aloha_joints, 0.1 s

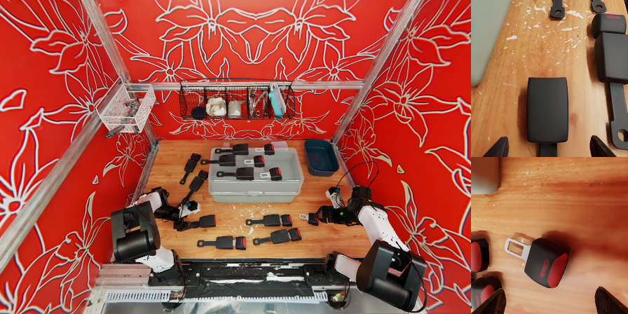R joints -24 67 38 -50 -24 -22, 213 -326 73, 32 30 -90, 5 -95 -31, 73. L joints 18 89 41 -57 48 110, 209 241 63, 7 -76 -64, -100 -9 1, 69. Camera -129 66 887, 65 0 -76, 0 -100 0
[0.321, 1.557, 0.724, -0.991, 0.839, 1.913, 0.71, -0.420, 1.177, 0.657, -0.877, -0.418, -0.386, 0.75]

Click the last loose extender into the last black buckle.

[0.321, 1.557, 0.724, -0.991, 0.839, 1.913, 0.72, -0.498, 1.257, 0.682, -0.895, -0.568, -0.883, 0.75]
